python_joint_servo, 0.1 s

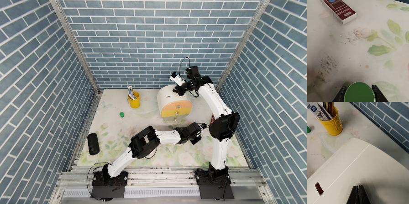R joints 16 119 127 -59 -22 -26, 489 -101 265, 45 52 -73, 75 -66 -1, 0. L joints -65 137 99 -2 0 -1, 256 -269 47, 32 -70 -64, -91 -41 0, 33. Camera -128 59 881, 64 -2 -77, -1 -100 1
right.servo_j([0.285, 2.078, 2.210, -1.032, -0.385, -0.447])
right.gripper.move(0.000)
left.servo_j([-1.135, 2.385, 1.727, -0.035, -0.005, -0.015])
left.gripper.move(0.033)

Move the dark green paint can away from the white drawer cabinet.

right.servo_j([0.288, 2.097, 2.195, -1.051, -0.367, -0.447])
left.servo_j([-1.153, 2.428, 1.768, -0.052, -0.006, -0.016])
left.gripper.move(0.022)
